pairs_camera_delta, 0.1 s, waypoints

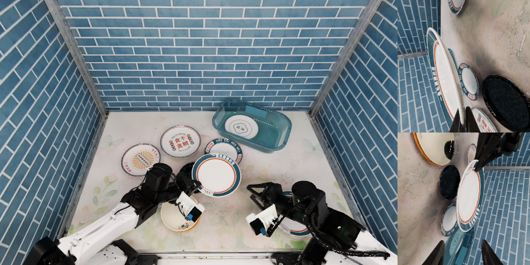R 176 196 713, -69 -15 71, -33 -80 -50, 42. L -5 186 781, 76 -3 65, -42 74 52, 5. Camera 878, 0 -64 -77

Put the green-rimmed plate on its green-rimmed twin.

R: position x=-24 y=-1 z=+32 rotation rx=+0.0 ry=+0.6 rz=+0.2 grip=+14 | L: position x=-1 y=+2 z=+0 rotation rx=-0.2 ry=-0.3 rz=+0.0 grip=-5
